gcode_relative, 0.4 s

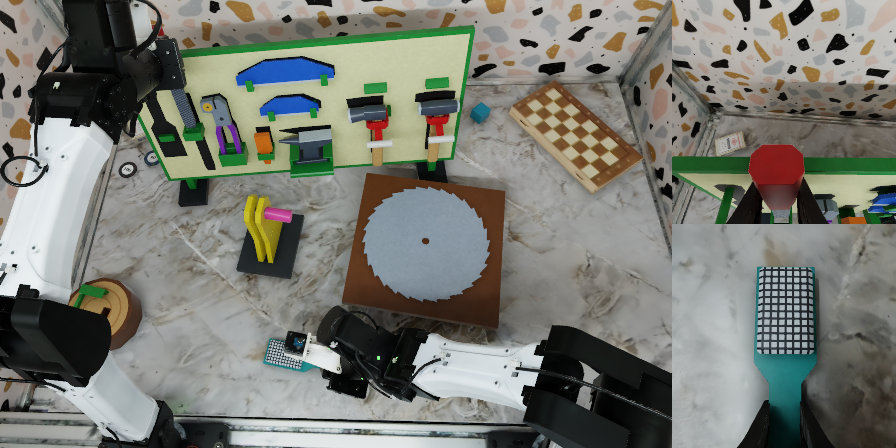R 136 49 16, 10 54 -84, 98 -18 0, 22. L 524 286 335, 83 7 -55, 8 -100 0, 24. Camera -13 -21 860, 44 7 -90, 3 -100 -6

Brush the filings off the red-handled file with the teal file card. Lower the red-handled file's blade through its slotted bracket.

T1 G91 G1 X-0.4 Y1.0 Z0.4 A0.2 B-0.1 C0.1 S0.0
T2 G91 G1 X0.1 Y1.2 Z0.8 A0.0 B0.0 C0.0 S0.0
